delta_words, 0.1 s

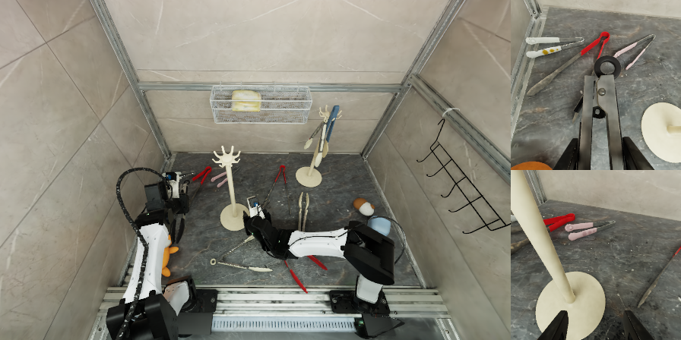R -13 748 408, -35 39 85, 93 1 37, 49. L -279 690 430, 2 68 73, 100 -8 4, 37. Camera 885, 1 77 64, 100 -1 0

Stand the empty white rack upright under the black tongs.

R right 18 up 12 away 19 tipnear 2 cw 5 tipleft 1 open 1 L right 16 up 50 near 9 tipaway 8 cw 8 tipright 2 close 37
